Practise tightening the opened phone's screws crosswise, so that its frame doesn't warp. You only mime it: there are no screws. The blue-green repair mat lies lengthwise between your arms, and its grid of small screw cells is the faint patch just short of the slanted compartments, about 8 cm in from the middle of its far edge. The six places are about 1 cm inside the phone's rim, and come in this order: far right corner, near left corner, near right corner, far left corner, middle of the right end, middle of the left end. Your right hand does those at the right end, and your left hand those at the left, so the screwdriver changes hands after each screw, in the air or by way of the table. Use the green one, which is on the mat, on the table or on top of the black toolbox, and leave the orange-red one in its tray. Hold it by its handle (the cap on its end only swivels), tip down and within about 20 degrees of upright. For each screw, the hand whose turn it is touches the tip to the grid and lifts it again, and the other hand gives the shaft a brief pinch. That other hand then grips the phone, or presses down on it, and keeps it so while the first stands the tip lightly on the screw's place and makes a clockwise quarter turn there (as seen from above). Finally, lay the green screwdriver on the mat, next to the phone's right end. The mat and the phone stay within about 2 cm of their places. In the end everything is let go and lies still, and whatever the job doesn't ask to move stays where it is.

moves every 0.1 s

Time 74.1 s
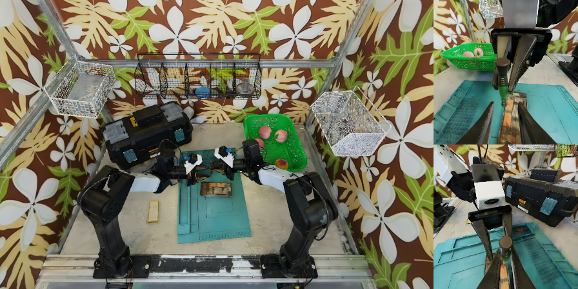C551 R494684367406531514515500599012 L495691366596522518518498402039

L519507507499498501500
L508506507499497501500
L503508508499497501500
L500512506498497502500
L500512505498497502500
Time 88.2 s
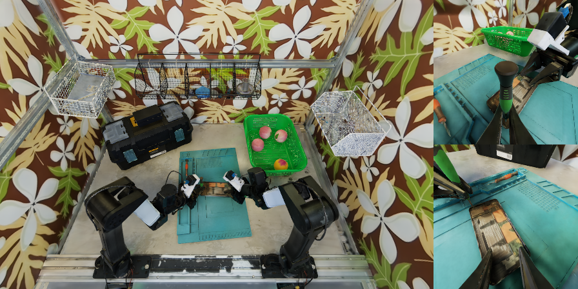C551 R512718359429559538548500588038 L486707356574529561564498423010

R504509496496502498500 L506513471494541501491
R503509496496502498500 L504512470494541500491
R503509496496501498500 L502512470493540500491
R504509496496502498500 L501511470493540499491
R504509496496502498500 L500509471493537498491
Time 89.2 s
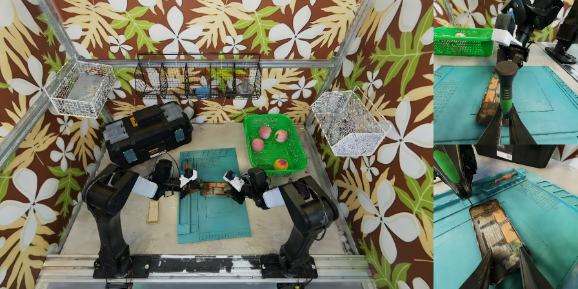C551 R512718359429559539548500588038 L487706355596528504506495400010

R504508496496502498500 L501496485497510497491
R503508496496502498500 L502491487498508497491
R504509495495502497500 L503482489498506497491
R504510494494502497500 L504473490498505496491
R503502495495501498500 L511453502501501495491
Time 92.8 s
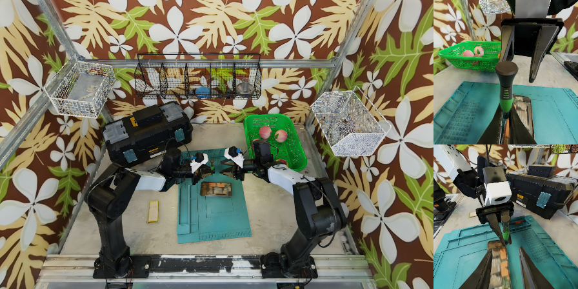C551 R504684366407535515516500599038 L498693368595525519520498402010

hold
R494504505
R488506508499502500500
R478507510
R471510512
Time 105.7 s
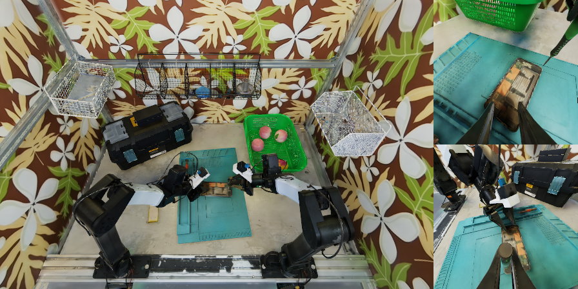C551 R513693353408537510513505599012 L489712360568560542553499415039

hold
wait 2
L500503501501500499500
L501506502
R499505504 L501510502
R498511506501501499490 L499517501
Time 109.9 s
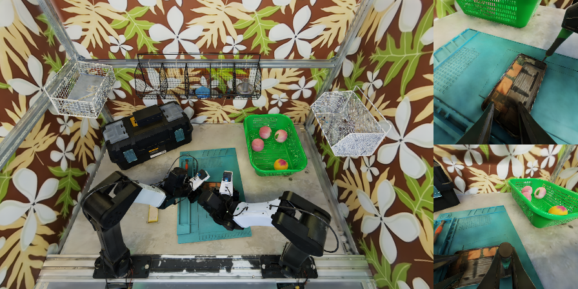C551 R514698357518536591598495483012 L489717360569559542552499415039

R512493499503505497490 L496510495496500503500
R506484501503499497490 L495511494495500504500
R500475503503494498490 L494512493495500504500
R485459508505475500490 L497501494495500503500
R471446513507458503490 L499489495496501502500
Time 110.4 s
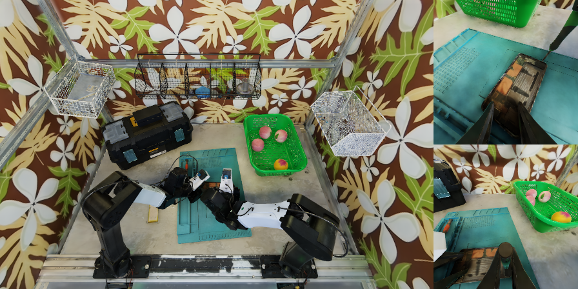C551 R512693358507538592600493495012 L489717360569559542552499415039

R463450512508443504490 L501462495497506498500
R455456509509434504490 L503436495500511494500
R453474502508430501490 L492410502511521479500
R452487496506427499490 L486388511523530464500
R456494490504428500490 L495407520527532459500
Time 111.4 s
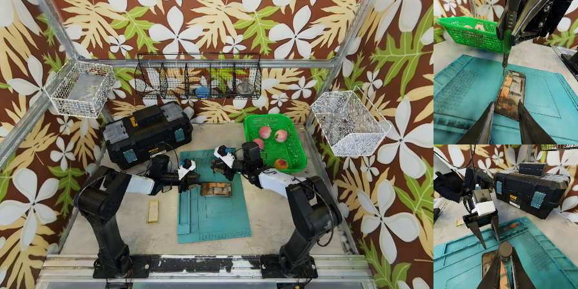C551 R495685369410536524526501597012 L483703363592535519525486404039

R491495494501484502490 L516455511517505491500
R495497494501491502490 L512458510516504491500
R498499495501495501490 L512459509515504491500
R499499498 L512459509515504491500
L511463508514504492500
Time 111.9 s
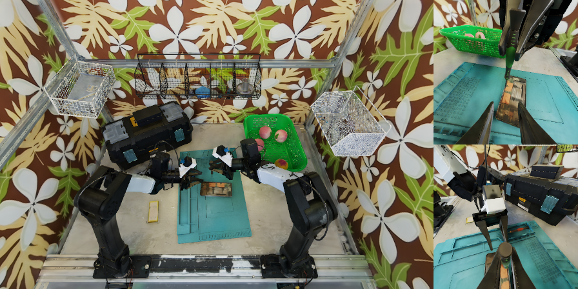C551 R493685367407535514515501599012 L485699365593530519523490403039

R500497501 L508469505512503494500
R500497501 L504478502509502496500
R500497502 L502485501506501498500
R500498501 L501493501503500499500
hold
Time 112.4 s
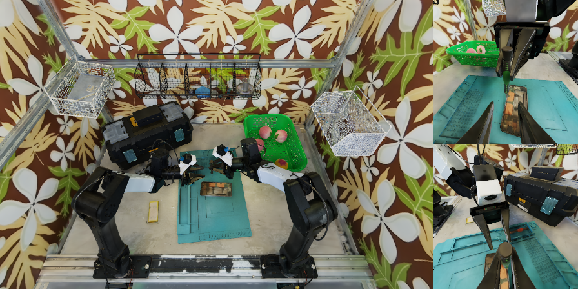C551 R493684367407534514515500599012 L487692366595524519520498402039

L499502501
L499503501
L499503501
L499503501
L499503500
L499503501
L499503500
L499503500
L499503500
L505506503498499501500
L511510505498498501500
L523510507498498501500
L531512507498498501500
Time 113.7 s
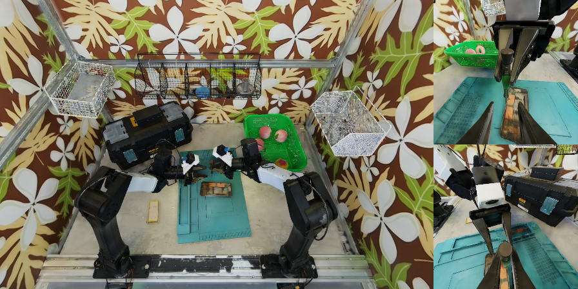C551 R493684367407534514515500599012 L491693367595525519520498402039

L527506506499499501500
L520499505501499500500
L509498506
L504501505
L502504503
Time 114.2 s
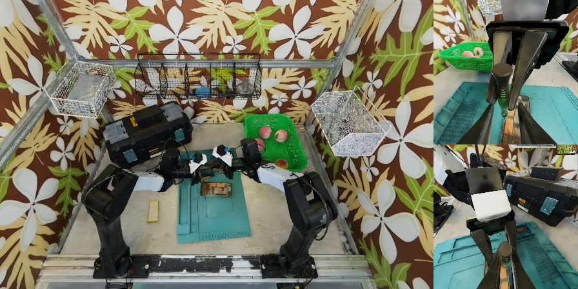C551 R493684367407534514515500599012 L497692367595525519520499402039

L502504503
L502504502
L502504502
L502503502
L501503502
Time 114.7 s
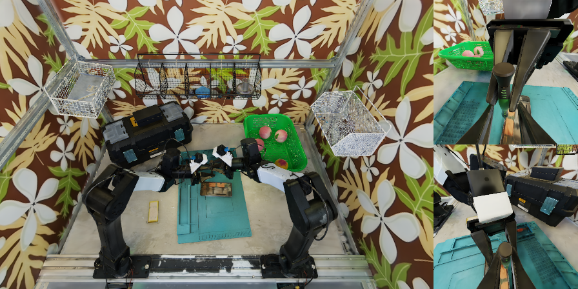C551 R493684367407534514515500599012 L498693368595525519520499402039

L501502502
hold
hold
hold
hold
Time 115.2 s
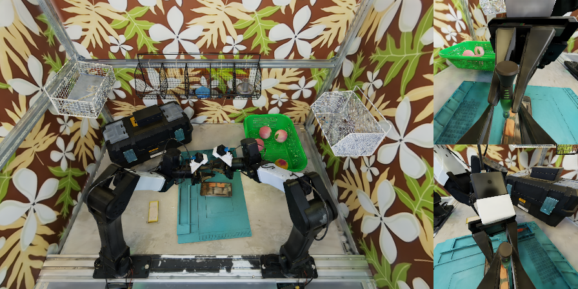C551 R493684367407534514515500599012 L498693368595525520521499402039

L500500500500500500462
L500500499500500500462
L500500499500500500484
L500500500500500500491
L500500500500500500491
L500500500500500500491
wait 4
R500500500500500500527
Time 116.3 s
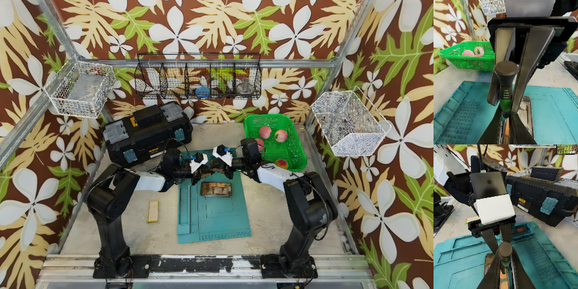C551 R493684367407534514515500599015 L498693368595525520521499402011

R501500500500500500527
R509500492498498500521
R517501483497496500500
R534499492499501500500 L496500511500496500491
R546497501501506501500 L492500522500492500491
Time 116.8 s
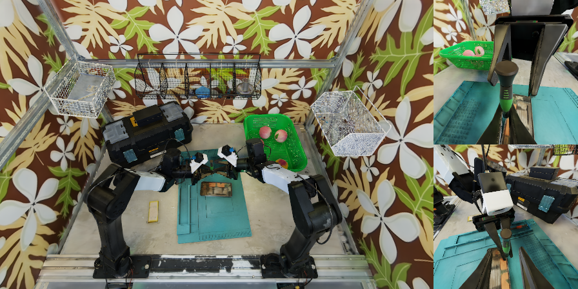C551 R500683367407534516517500599038 L498693369595525521522499402011

R540510516504517505500 L488501540500486500491
R528525524506525509500 L485502554500481500491
R509534514504520508500 L481503567501477499491
R498529509503513506500 L480504572501475499491
R494516507504509506500 L482512566502478499491
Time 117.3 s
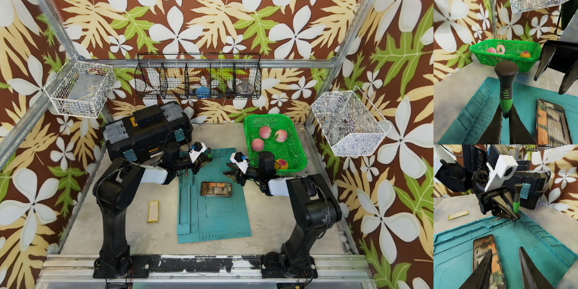C551 R509695371411529536538501593038 L494695389588525541542499409010

R494511505505508506500 L485518559502480499491
R496516503503508506500 L489531533501488500491
R497519502502508505500 L493540510499495501491
R496519502501507505500 L494535499498499501491
R495518502501507504500 L494528498498499501491
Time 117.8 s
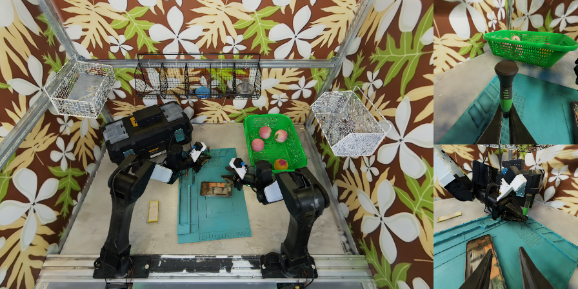C551 R508702371413524543545501590038 L492708398583526550552498415010

R492512505502506504500 L493521496496499502491
R489508508503505503500 L492523494493499504491
R489507508503504503500 L492520494493499504491
R489508508502504503500 L492517493493499504491
R489509507501503503500 L495504492495500503491
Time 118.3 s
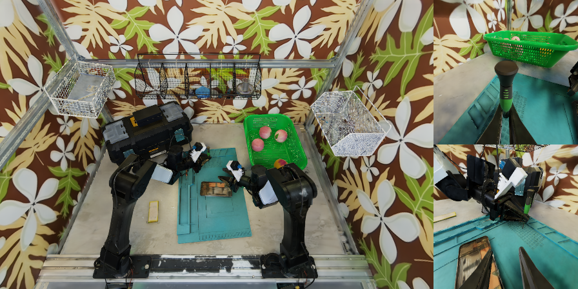C551 R504707373414521546548501588038 L492708398583525550552499415010

R488510506500503502500 L497492490497502502491
R489510505500503502500 L498475481498503502491
R490509504 L498458472500505501491
R493509504499502500500 L500455458503507499491
R494508504 L504458449507510497491
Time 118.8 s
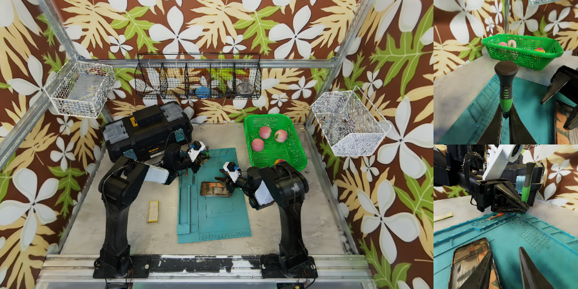C551 R501709374414520547548502587038 L492699391584526548550498413010

R494506504 L503479453505509498491
R493509503 L501495463503507499491
R493511502497502499500 L499500483501503500491
R493512502496502499500 L499499495501501500491
R488511506495502499500 L500493500
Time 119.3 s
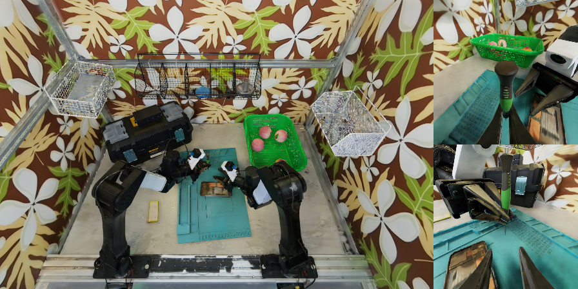C551 R499710375414519548549501587038 L493700381586527543546497411010

R483511509495502499500 L500493500
R477508512495502499500 L500493500
R474508513495502499500 L500493500
R480503513498501499500 L500493500
R486499512500500500500 L500493500
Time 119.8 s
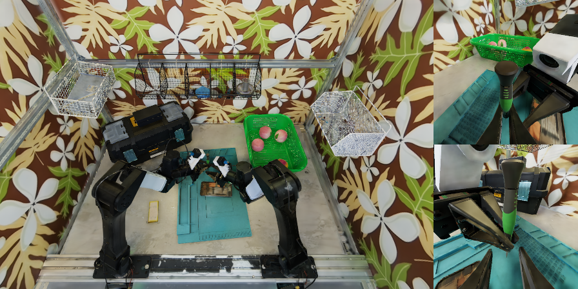C551 R490706379413517547547500588038 L493700381586527543546497411010

R494503508 L500493500
R497507504 L500493500
R498509502 L500494499
R499509502 L500495499
R499509502 L500495499
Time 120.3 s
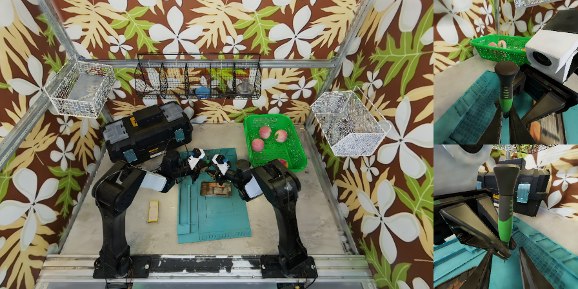C551 R489706381413517547547500588038 L493699381586526543545497411010

R499508501 L500495499
R499505500 L500496500
R499502499 L500497500
hold
hold
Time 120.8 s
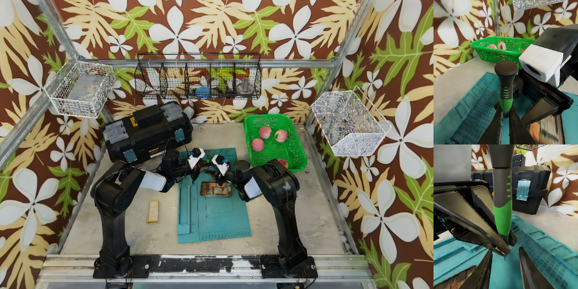C551 R489708381414518547548500588038 L493698381587525543545498411010

hold
hold
R500501500500500500462
R500501500500500500462
R500500500500500500483
hold
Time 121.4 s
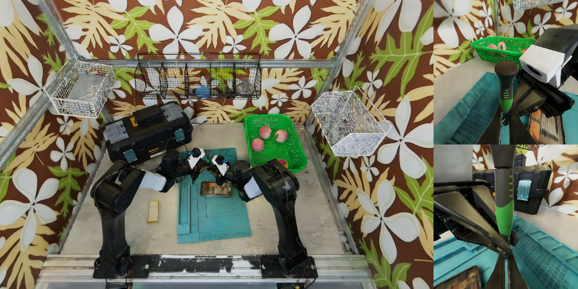C551 R488708381413518547548501588002 L493698381587525543545498411010

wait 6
R501500500500501499537
R502500500500501499537
R509497493500499499525
R515493486501496499500
R530503470496493494500 L494493504501489499491
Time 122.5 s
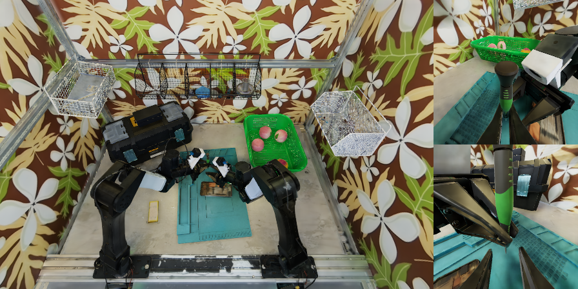C551 R491710379415522547548502587038 L493698381586526544546498411010

R542508458492491489500 L489486507503478497491
R548497445488486480500 L481485503502461496491
R547487435485481473500 L474486501502449495491
R536491443488481472500 L470493497500439496491
R529511450487483472500 L463496497499433497491
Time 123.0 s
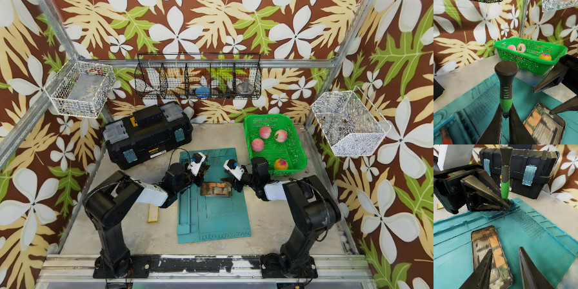C551 R508703366419545537539495592038 L491694376561525575578499437010

R517535463486489479500 L458506492498430499491
R509540476488494488500 L452517486497429502491
R505527486493497495500 L455522485498435503491
R503515492496498498500 L463519487501442503491
R502505493 L474524494501460503491
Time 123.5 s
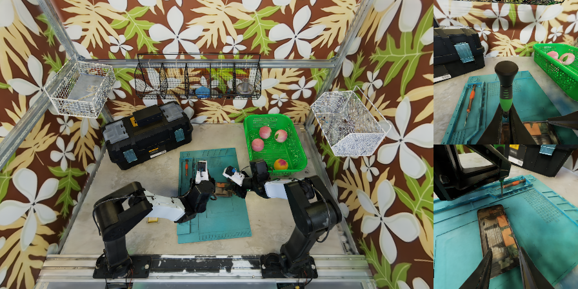C551 R512712361425560528534499594038 L489694370503526597600495498010

R501502493 L482530497499475505491
R500502493 L483528498498485506491
R500502493 L486521499499490505491
R500501493 L487514500500493504491
R500501494 L490513500500494504491
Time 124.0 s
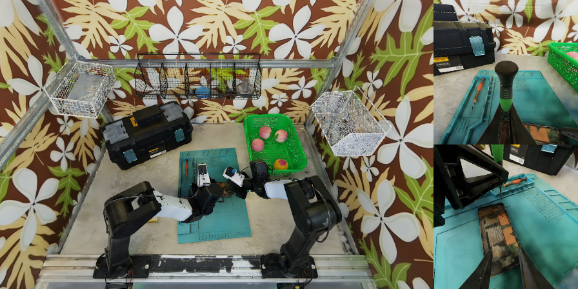C551 R512713360425561527533500594038 L486698369490527596599496511010

R499499496 L491513500500495504491
R499498498 L491513500499495505491
R499497499 L492512500499496504491
R499497500 L495507500500497503491
R500498500 L497502500
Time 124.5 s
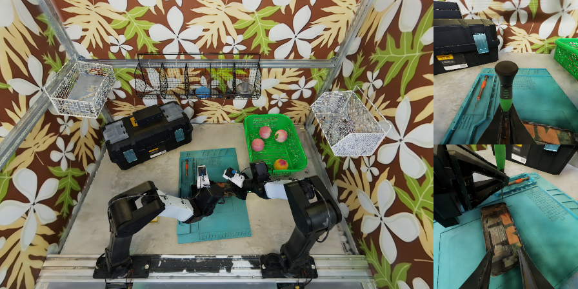C551 R512713359424560525532501595038 L484702369486527595599500515010

R500498501
R500498501
R500498501
R501498501
R501498501
hold
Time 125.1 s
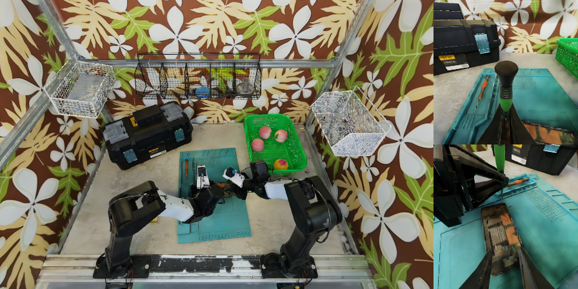C551 R512713359424560525532501595038 L484702369485526595599501516010

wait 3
R499503502501500501500
R499506503502500501500
R499511503 L499504500500501499491
R499515503 L498508500
R501521499498501499500 L498513499
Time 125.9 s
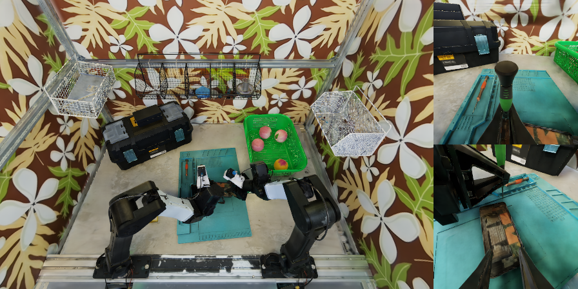C551 R512715359424559526532500595038 L484701370485525596599498516010

R503523496495502497500 L497519497
R503517497496502497500 L496520497497502502491
R502513499497501498500 L496519497497502502491
R502510500498501498500 L498515497497502502491
R502510500498501498500 L498515497497502503491
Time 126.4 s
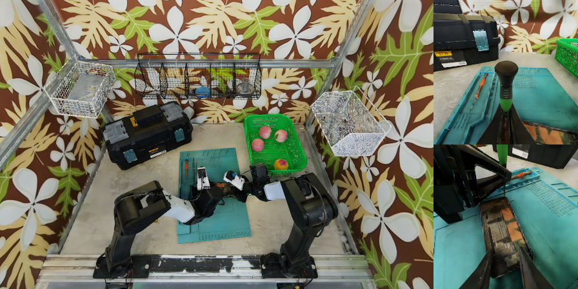C551 R512718358424560525532502595038 L484705369485525596599498516010

R502510500 L497515496496504504491
R502510500 L497514496495505505491
R502509500 L499510497496508504491
R502509500498502498500 L502506498497510502491
R502509499498502497500 L505502499498516501491
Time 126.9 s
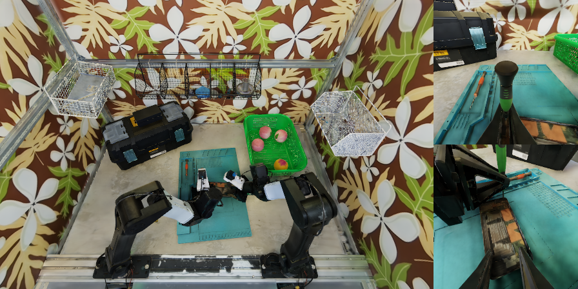C551 R512718358423559525532501595038 L484706369489526596599500511010

R503509499497502497500 L507501499498521501491
R503509498497502497500 L509500497499527501491
R503508498497502497500 L511499495499532502491
R502508498497501497500 L511499493500536502491
R503508498497502497500 L511500491500538503491
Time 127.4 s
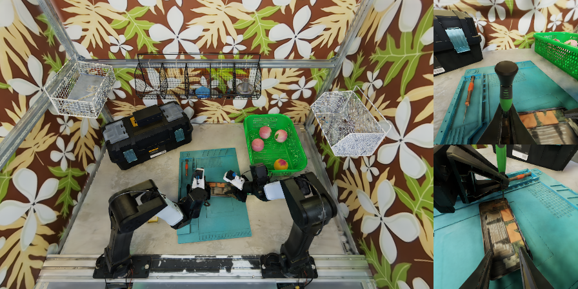C551 R512718358423559525532501595038 L485706369517526595599499483010

R503508498497502497500 L511501488500539503491
R503508498497502497500 L511502485500539503491
R503508498497502497500 L510504483499540503491
R503508498497502497500 L510506480498540503491
R503508498497502497500 L510510480497540504491
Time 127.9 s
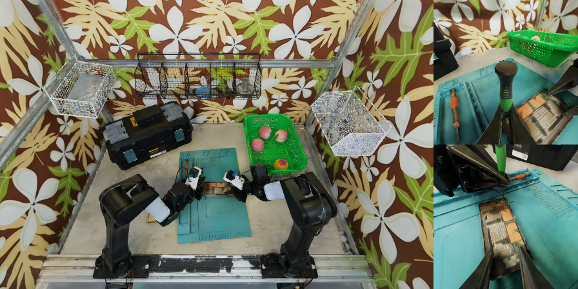C551 R512718358423559525532501595038 L486706369552526581584499446010

R503508499497502497500 L510514479496540504491
R504508499497502497500 L508515477495540504491
R503508499497502497500 L507516475494540503491
R503508498497502497500 L505516474494540503491
R503508498497502497500 L504516472493540502491
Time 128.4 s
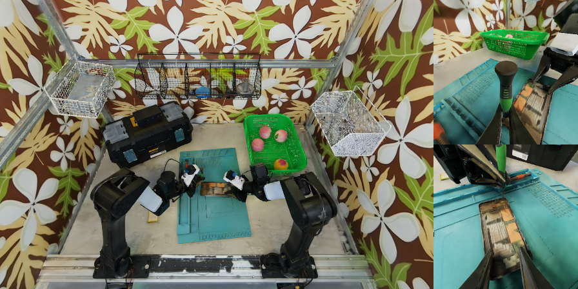C551 R512718358423559525532501595038 L486706368579527555558499418010

R503508499497502497500 L503516472493539501491
R503508498497502497500 L501515472493539500491
R503508498497502497500 L500513473493536500491
R503508499497502497500 L499512474492534499491
R504508499497502497500 L499510476493528499491
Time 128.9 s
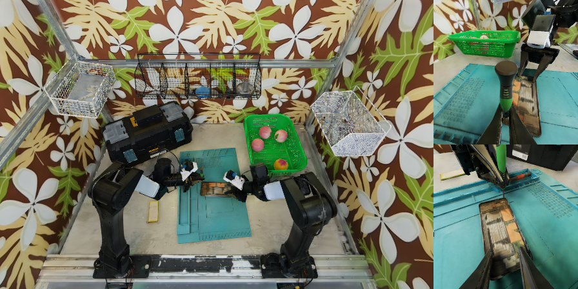C551 R512718358423559525532501595038 L486706368594526523524499403010

R503508499497502497500 L498509479493524498491
R503508498497502497500 L499507481494518499491
R503508498497502497500 L499505484494514498491
R503508499497502497500 L500499485496510498491
R503508498497502497500 L501493487497507498491
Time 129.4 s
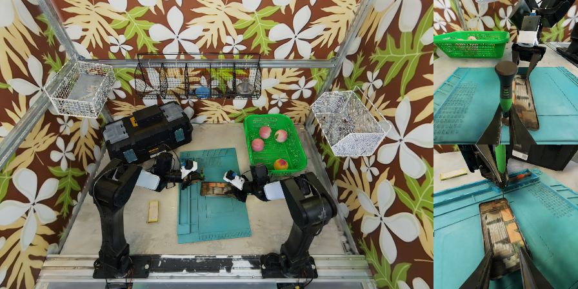C551 R512718358423559525532501595038 L487706367596526510511499401010

R504509497496502497500 L502485489497505498491
R504510496495502497500 L504478490497505497491
R502500496495501498500 L508462493498502497491
R500489495495500499500 L512446497500500497491
R499466495495498501500 L524445501502495497491
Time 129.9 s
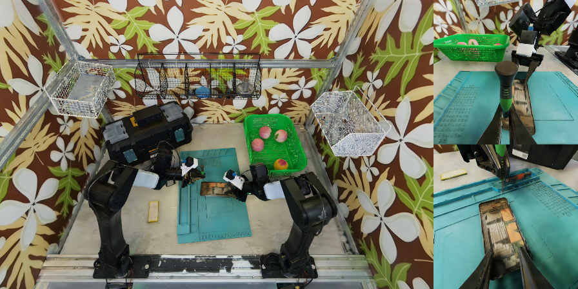C551 R512717358424561523532503595038 L488699367596526511512499401010

R499443495496496503500 L533454505502491498491
R500412504504491513500 L529481502499491500491
R502391514511487523500 L521499501497493502491
R490409516512485527500 L509501502497495501491
R474433514512482527500 L503499502498497500491
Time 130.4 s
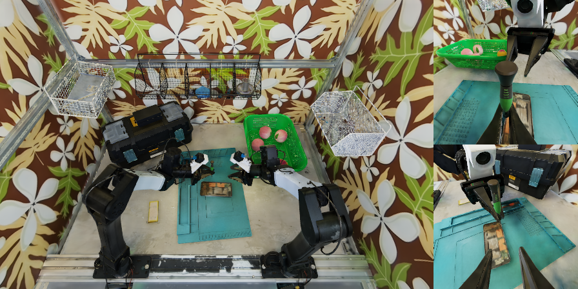C551 R514691366415547523527501596038 L498693368594528519520499402010

R466464503507485519500 L501498501
R467480501503490511500 L501497499
R477480499504494507500 L501496498
R485476501505496506500 L501496497
R492477504505497505500 L501496497
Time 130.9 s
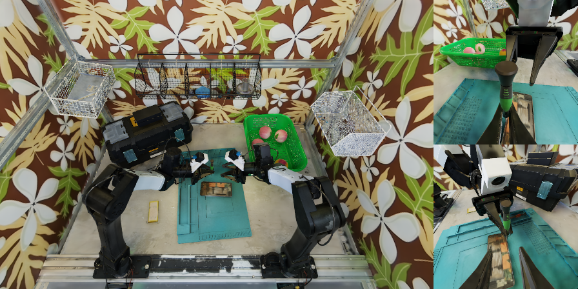C551 R506689365409540516519504598038 L497694369594528521522499403010

R493478503505497505500 L501497497
R494479502505497505500 L501497497
R494481501504497505500 L501498497
R494483501504497504500 L501498497
R495485500503498503500 L500499498
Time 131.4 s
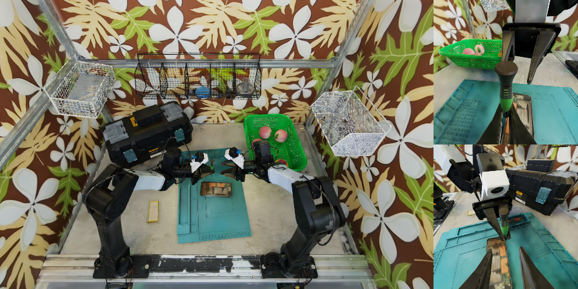C551 R505686366408536515517502599038 L498693368594527520521498402010

R497490499502498502500
R499495498
R500496499
R501497500
R501497500
